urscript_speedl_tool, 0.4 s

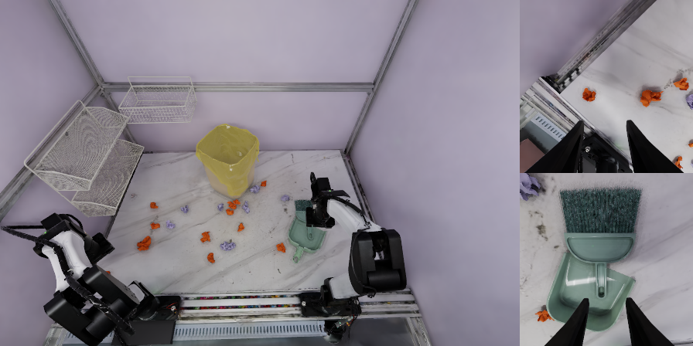R 237 822 411, 4 98 17, 100 -3 -7, 46. L -525 777 258, -15 98 13, 65 0 76, 51. Camera 897, 1 78 63, 100 -2 0

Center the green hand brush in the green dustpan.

speedl(in_tool([0.001, 0.003, 0.001, -0.03, 0.00, 0.00]), a=5) # right
rq_move(131) # right
speedl(in_tool([0.000, 0.000, 0.000, 0.00, 0.00, 0.00]), a=5) # left
rq_move(112) # left
